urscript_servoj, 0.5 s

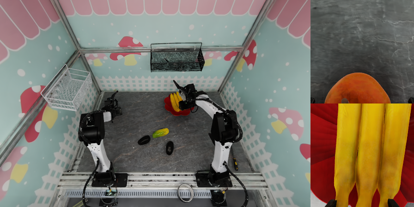R joints 14 117 97 -45 -3 -6, 474 -174 115, 39 16 -91, 36 -93 -1, 49. L joints 7 114 62 6 -5 -7, 488 379 34, 67 18 -72, 26 -97 -1, 88. Camera -131 36 890, 63 0 -77, 0 -100 0
servoj([0.2362, 2.0372, 1.6920, -0.7824, -0.0572, -0.0993]) # right
rq_move(120) # right
servoj([0.1138, 1.9952, 1.0842, 0.1099, -0.0804, -0.1181]) # left
rq_move(15) # left

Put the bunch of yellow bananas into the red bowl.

servoj([0.2333, 2.0436, 1.6888, -0.7686, -0.0726, -0.1024]) # right
rq_move(83) # right
servoj([0.1227, 2.0198, 1.1046, 0.1184, -0.0723, -0.1165]) # left
rq_move(33) # left
